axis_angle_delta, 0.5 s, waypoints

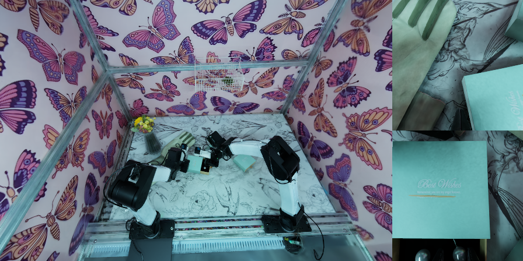R 326 36 34, 10 47 -88, 97 -23 -1, 27. L 342 163 35, 64 -28 -72, -41 -91 0, 0. Camera -148 90 872, 65 0 -76, -3 -100 -2

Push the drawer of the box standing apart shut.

right position: -1.0 -1.3 4.8; rotation: 0.94 -0.33 0.07 11.3; gripper: 2.7
left position: 0.0 0.0 0.0
